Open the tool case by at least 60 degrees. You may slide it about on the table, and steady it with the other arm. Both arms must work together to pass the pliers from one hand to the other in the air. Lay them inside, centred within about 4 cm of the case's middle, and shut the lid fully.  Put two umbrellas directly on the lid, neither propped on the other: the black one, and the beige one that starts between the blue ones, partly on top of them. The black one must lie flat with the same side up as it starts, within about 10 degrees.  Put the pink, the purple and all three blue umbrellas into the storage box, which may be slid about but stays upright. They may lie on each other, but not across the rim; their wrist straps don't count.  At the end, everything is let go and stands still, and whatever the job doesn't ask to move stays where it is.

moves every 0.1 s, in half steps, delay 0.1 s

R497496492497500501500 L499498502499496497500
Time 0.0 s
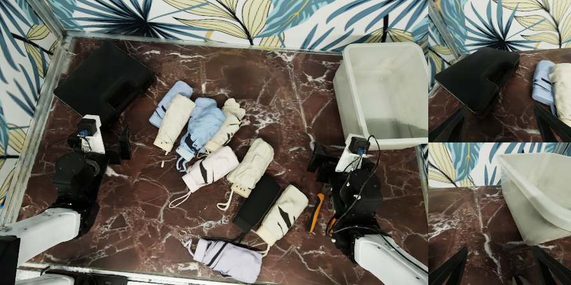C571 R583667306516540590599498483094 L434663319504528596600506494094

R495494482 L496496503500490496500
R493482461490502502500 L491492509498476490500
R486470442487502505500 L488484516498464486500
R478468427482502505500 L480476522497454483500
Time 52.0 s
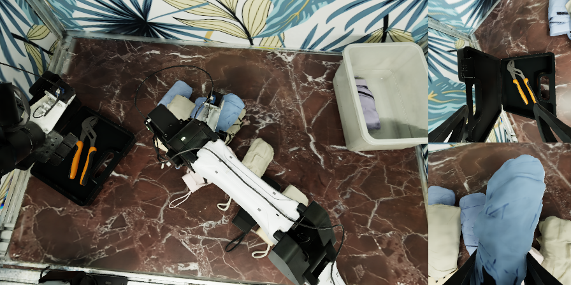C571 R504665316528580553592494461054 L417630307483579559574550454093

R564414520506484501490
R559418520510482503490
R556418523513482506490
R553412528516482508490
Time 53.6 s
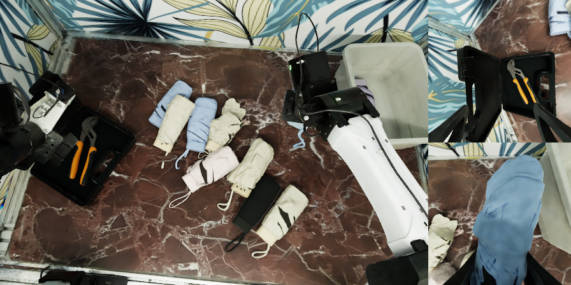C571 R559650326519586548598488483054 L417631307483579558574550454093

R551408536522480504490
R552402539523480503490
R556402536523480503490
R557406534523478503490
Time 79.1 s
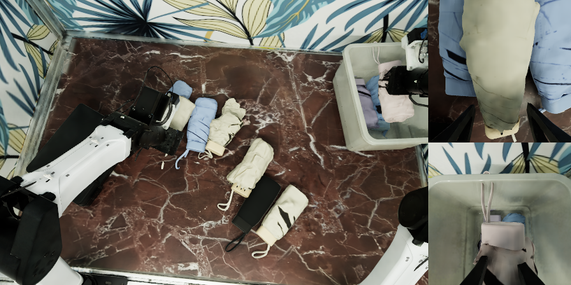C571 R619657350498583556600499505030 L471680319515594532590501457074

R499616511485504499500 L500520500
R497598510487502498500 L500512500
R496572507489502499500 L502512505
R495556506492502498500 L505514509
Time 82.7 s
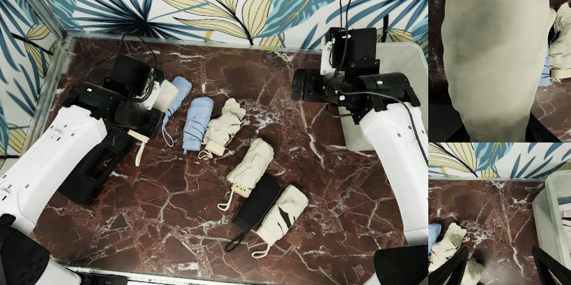C571 R562641337500582557600501498093 L464657321511595530591503459053

R434524490503514495500 L420482432491512500500
R433526492503516495500 L423482435493514501500
R433532492503516495500 L424478438494514499500
R432542493501516494500 L425478439494514499500
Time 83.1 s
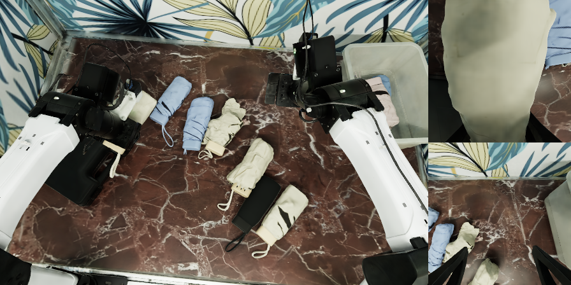C571 R547642335502580559600501495093 L448659313508597524591503458053

R434552494497514492500 L426480437494514499500
R433562496495514491500 L428484433494516499500
R432562498495514491500 L429484432492516498500
R429550499499516493500 L432484433492516498500
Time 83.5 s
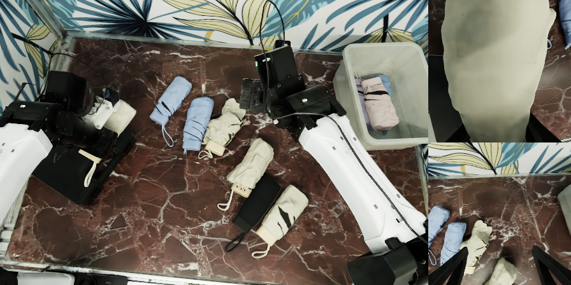C571 R534646333503580560600501493093 L434660306506598519590503456053

R429542499502516492500 L436484435493516496500
R431542495500516491500 L457484443495514497500
R435548492498514490500 L473482451495514496500
R436554491496514489500 L494480462498512495500
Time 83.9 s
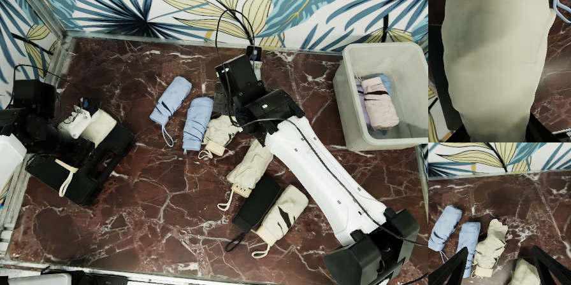C571 R519649333504578562599503490093 L422661301505599515589503454053

R438556490495514487500 L504480469499510493500
R436556489495514487500 L510478471499508493500
R438558485495514487500 L510478471502506492500
R450568484496514485500 L510478471502504492500
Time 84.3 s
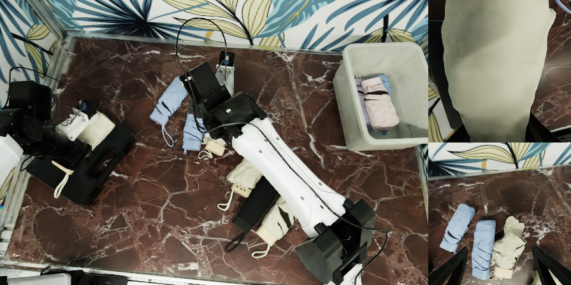C571 R505652332504578563599505487093 L421661300505599514587503450053

R463574484495512484500 L511478474502502492500
R482572487495510484500 L508478479501502494500
R491568491496510485500 L509488487
R498560495498508486500 L504498491
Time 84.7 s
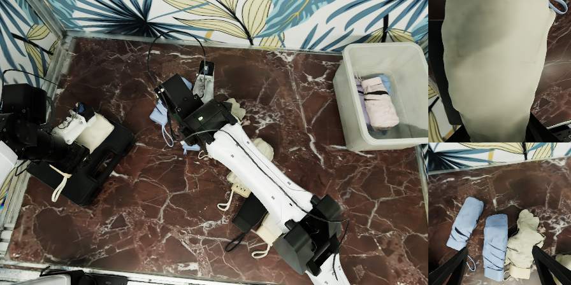C571 R496659330506578562599504485093 L422658297507599515586501449053

R497556496500508487500
R495554497499506488500
R495554497501504489500
R496552498499504488500
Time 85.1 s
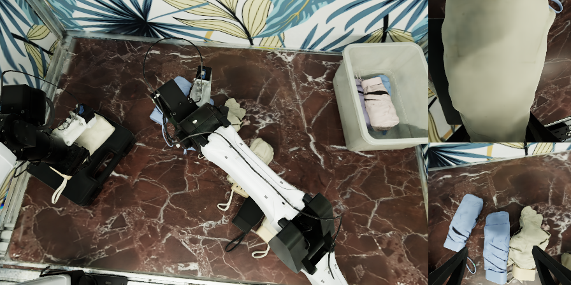C571 R494662330508578562598504483093 L423658296509599514586500449053

R497552496500504487500
R498556495498504486500
R497558496498504486500
R500552496498504486500
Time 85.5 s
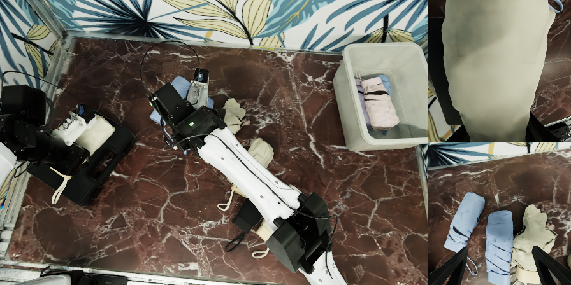C571 R493664330507578563598505483093 L423658296509599514586500449053

R504544497500504487500
R505534498499504488500
R507530499501504489500
R507532499499504488500
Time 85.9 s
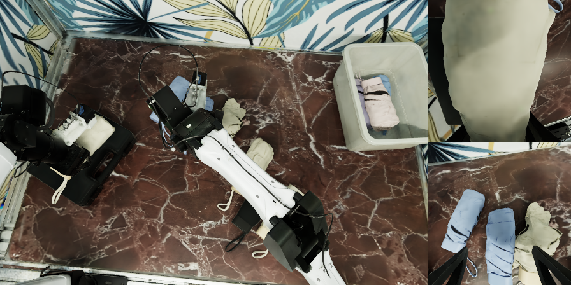C571 R492666330508578562598504483093 L423658296509599514586500449053

R508532497500502487500
R508532497499502488500
R506524496498502490500
R506514496498500495500
